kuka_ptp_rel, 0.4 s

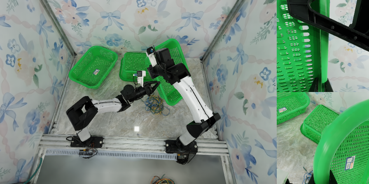R joints 33 95 112 -62 6 -4, 371 -86 350, 64 30 -71, 52 -85 11, 15. L joints -51 102 56 56 10 -48, 308 -123 292, 48 -86 16, -65 -22 73, 11. Camera -125 -18 998, 46 1 -89, 4 -100 2

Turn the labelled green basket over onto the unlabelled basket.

R: PTP_REL {A1 -0.68, A2 -14.37, A3 -17.43, A4 18.76, A5 -2.70, A6 3.41}
R: GRIP(0.0)
L: PTP_REL {A1 0.19, A2 -6.14, A3 4.70, A4 -17.13, A5 2.19, A6 16.32}
L: GRIP(0.0)
